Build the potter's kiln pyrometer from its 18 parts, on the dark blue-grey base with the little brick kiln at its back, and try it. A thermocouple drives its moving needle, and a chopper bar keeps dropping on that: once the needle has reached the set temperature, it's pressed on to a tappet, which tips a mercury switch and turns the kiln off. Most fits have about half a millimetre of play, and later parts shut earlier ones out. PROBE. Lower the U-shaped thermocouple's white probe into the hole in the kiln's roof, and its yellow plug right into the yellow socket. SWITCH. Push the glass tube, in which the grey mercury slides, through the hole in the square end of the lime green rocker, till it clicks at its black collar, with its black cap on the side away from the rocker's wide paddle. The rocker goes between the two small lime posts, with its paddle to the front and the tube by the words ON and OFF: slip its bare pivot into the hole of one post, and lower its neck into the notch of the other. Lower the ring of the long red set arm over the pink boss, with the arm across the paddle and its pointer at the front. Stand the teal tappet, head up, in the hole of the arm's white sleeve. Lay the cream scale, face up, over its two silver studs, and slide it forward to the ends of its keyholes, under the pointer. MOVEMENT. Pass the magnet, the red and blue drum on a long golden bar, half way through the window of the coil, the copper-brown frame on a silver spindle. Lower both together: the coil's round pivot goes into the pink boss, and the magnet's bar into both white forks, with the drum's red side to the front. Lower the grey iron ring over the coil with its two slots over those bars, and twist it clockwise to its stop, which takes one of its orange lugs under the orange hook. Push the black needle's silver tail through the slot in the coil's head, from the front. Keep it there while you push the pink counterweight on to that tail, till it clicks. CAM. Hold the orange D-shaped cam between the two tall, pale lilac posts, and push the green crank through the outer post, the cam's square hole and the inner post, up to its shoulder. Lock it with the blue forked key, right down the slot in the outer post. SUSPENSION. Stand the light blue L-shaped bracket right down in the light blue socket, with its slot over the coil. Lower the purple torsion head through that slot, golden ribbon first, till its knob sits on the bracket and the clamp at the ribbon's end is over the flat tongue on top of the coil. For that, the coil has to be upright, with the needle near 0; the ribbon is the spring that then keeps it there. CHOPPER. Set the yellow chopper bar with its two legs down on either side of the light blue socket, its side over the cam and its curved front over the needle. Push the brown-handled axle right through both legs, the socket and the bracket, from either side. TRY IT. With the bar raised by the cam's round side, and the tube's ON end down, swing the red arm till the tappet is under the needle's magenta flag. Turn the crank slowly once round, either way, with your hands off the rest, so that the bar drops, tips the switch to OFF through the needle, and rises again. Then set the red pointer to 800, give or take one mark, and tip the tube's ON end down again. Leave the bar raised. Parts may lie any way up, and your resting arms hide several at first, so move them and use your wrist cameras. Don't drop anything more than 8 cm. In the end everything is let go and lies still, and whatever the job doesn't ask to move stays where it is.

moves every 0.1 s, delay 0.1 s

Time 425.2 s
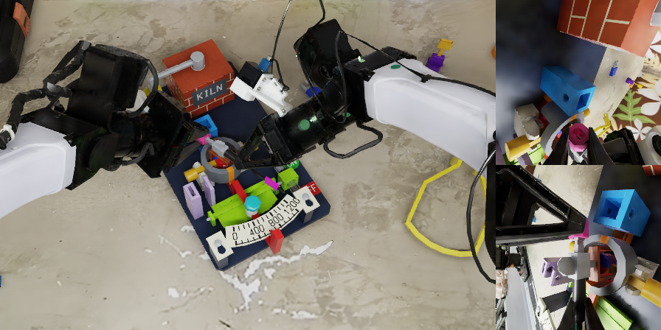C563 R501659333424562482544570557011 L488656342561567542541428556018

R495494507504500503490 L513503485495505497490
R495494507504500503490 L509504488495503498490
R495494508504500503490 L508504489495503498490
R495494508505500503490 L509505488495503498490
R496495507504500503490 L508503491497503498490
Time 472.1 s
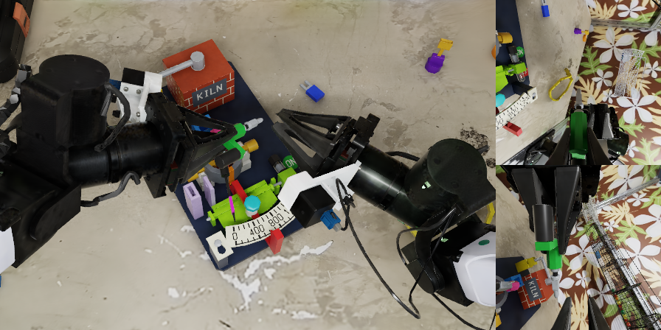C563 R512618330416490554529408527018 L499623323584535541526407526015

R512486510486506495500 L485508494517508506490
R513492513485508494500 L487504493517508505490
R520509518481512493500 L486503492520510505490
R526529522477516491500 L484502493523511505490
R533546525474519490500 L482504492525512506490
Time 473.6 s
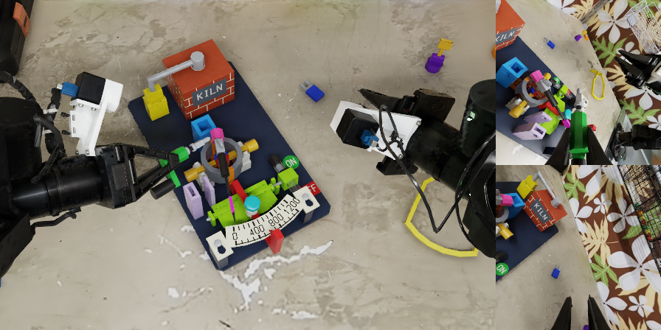C563 R541628343450535579531422554018 L480634321584533542551425457015

R531537505483515496500 L491502488521509505490
R533536505483516497500 L490503488523510506490
R528529504486514497500 L492503489519509505490
R531530505485516498500 L491504489521509505490
R533530506484518499500 L491505488524510506490
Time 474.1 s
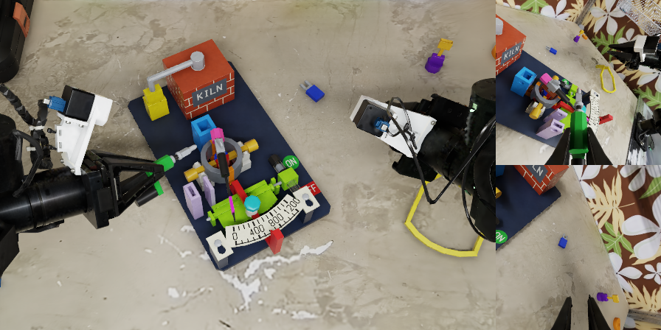C563 R553638345466550580537429560018 L475636319585531543553441439015

R539530510484522501500 L488508486527511507490
R541531511484525502500 L488508486529511508490
R540528512485526503500 L489509486530511508490
R539525514487526504500 L490510486530511509490
R539521516490527505500 L490511487530511509490
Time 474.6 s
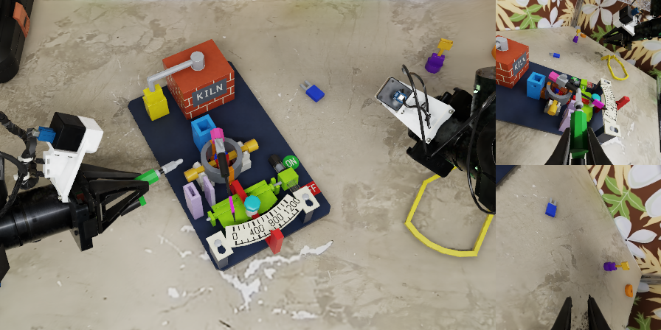C563 R566646351487562578554439558018 L470642317585529544552467421015

R538520517492528506500 L491512487531511509490
R536518520494528508500 L492523488527509507490
R535515523497528509500 L494534489522507505490
R525512516498520506500 L498525491515506503490
R524511517499520506500 L500521492509504500490
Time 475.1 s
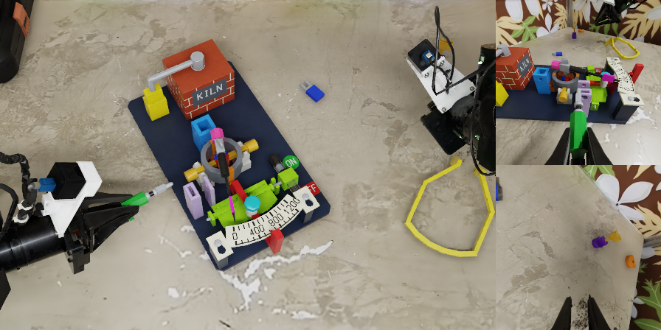C563 R578650358504566575573447542018 L466651314585527545548493413015

R525510520501522507500 L502517493505502499490
R530510527503525509500 L502517491
R532512529504527510500 L501509491
R532512529506527510500 L501497495504501498490
R530511530507526510500 L501497495502501498490
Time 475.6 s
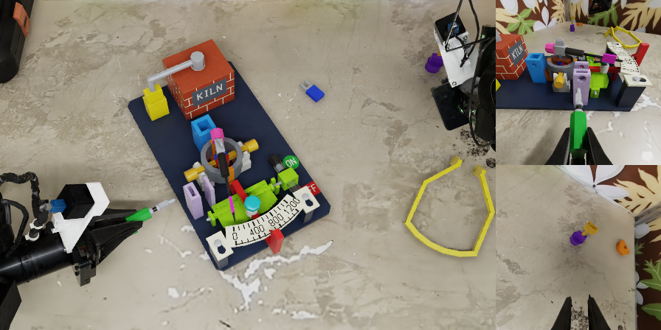C563 R587652366518566573586454520018 L465660313585528544547496412015

R531511529509526510500 L501500494
R531512528510526511500 L501502492
R532514527510526510500 L501502493
R532515526511526510500 L501501495
R531516525511526510500 L501499497
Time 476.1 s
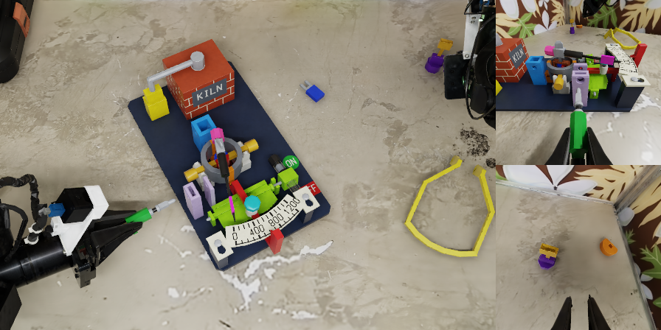C563 R598656379533561572593467486018 L465660312585526545547498412015

R532517523512526510500
R533518521512525510500
R533519519513525510500
R525516512509519507500
R522517510509517506500
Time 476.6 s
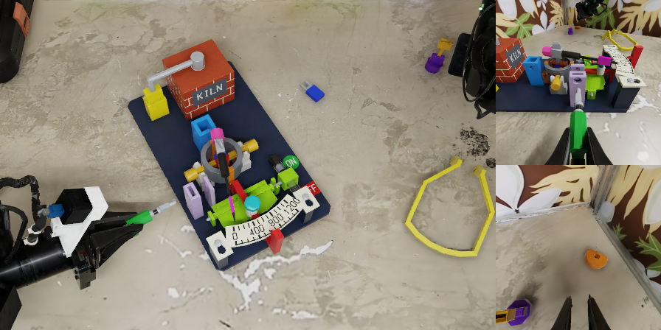C563 R607660387545557569589481458018 L466659312586526544546497411015

R520516509508516505500
R521517510508516505500
R518517506505513503500
R515518502503510502500
R512519501502508502500
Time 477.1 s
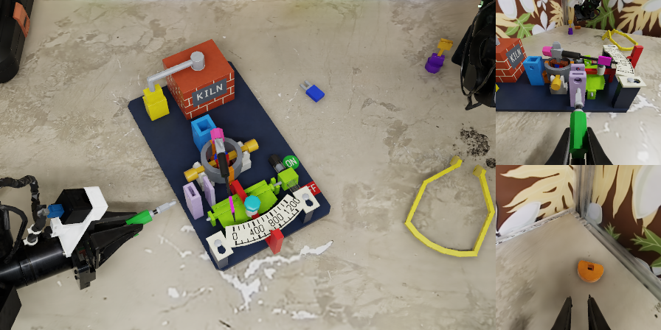C563 R613663392553553567581494441018 L466659312586526544546497411015

R511519502501507501500
R511520502501507501500
R511521501500507501500
R511521501500507501500
R510520500500506501500
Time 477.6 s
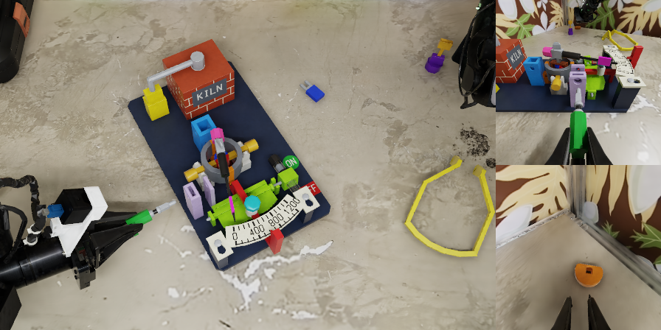C563 R615666393555552565577498437018 L466659312586525544546497411015

R509518499499505500500
R507516498499504499500
R506514498498503499500
R506514498498503499500
R506514498498503499500
